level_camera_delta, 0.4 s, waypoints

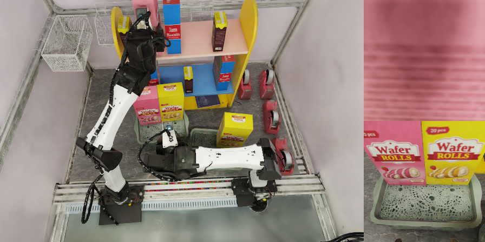R -70 735 313, -23 53 82, 97 9 21, 39. L -122 474 619, -3 2 100, 100 -1 4, 61. Camera 992, -1 88 47, 100 2 0

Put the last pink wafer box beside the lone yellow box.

R593460467494461486501 L504488329502509497488
